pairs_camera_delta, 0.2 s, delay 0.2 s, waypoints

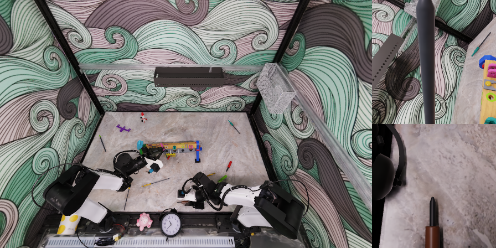R 4 393 818, -65 51 56, -4 -76 65, 31. L -117 126 801, 83 -46 30, 29 84 47, 9. Camera 896, 1 -65 -76

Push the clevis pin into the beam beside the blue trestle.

R: position x=+3 y=+5 z=+2 rotation rx=-0.1 ry=+0.5 rz=+0.0 grip=-3 | L: position x=+1 y=+1 z=+0 rotation rx=+0.0 ry=+0.0 rz=-0.3 grip=-9
